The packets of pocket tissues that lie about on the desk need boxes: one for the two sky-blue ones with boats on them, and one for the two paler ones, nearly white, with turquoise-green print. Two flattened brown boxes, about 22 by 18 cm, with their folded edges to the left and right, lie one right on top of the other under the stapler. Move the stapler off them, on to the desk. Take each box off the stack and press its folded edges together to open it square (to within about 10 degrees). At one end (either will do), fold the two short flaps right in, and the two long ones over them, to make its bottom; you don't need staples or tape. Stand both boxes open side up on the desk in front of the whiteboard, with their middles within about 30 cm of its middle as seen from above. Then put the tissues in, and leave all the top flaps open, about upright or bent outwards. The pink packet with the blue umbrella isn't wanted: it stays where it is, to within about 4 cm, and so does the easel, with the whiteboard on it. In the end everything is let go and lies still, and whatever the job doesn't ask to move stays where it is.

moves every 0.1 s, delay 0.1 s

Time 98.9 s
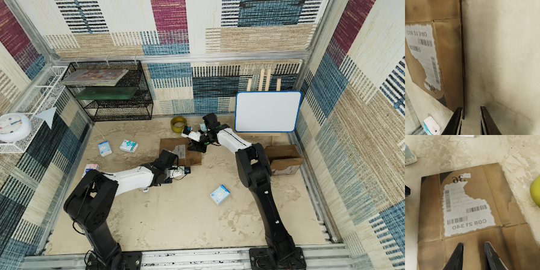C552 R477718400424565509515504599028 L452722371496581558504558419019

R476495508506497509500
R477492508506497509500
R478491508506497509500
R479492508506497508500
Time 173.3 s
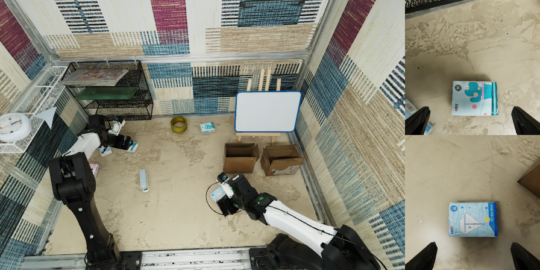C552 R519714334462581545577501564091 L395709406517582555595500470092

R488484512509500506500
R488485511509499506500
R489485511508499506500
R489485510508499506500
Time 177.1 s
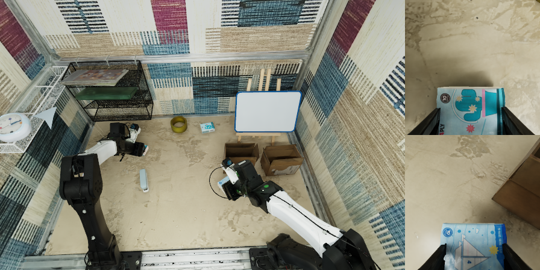C552 R523701344464579550583502556063 L413719401517584552596496474063

R520471501491506496490 L515483498505494502490
R521475500489506495490 L516482499505494502490
R525479497487506494490 L515482499506493502490
R527475500486508495490 L517483498505493502490
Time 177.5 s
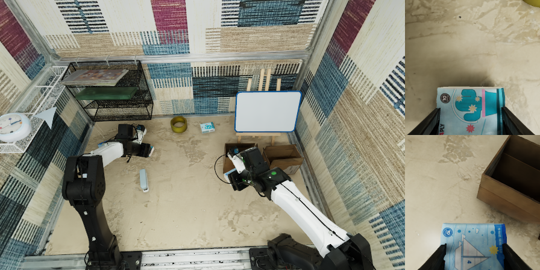C552 R530691348471583547587503549063 L420720399516584552597497476063

R530469503488508495490 L524483497505493502490
R530471501488507496490 L527483497505493502490
R526478498489505496490 L520482497506493502490
R527480498488505496490 L522482497506492501490
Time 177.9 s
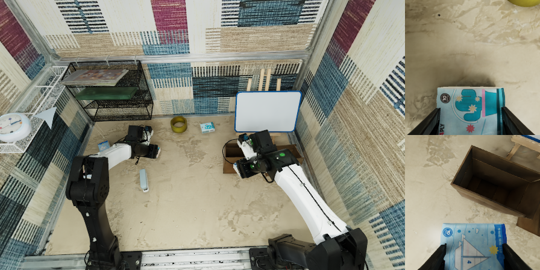C552 R539681353479588543592503538063 L430720397514584552598497478063

R529480499488505496490 L523482497506491501490
R523485498490504497490 L517481499506492501490
R525486498490505497490 L522482498505492501490
R527487498488505497490 L523482497505491502490
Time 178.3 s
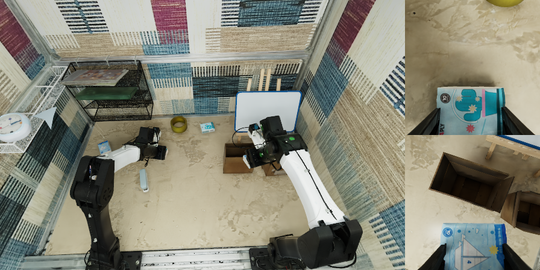C552 R548675357485591538595503531063 L440720396512584553598497481063

R532486504488506497490 L529482496505490502490
R536488507488508496490 L535482496505490501490
R534494503488507496490 L534482497505490501490
R534498503487507496490 L531483499505489501490
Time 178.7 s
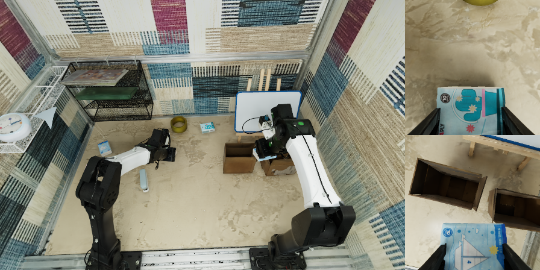C552 R558671362490594532597502522063 L452719393510583554599498485063

R536504503487507496490 L530488498503488502490
R537508504487508495490 L530494496502488503490
R537511504487508495490 L530498494501488503490
R537512505488508495490 L529499493500489503490
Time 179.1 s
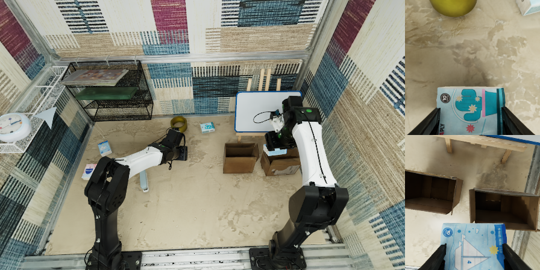C552 R570673368496597524599501513063 L467716391508582557599497490063

R534515506489507496490 L527499494501488503490
R530519505490506496490 L525499496501488503490
R518513500492503497490 L515510500501490504490
R508505496494501498490 L505520504501492504490
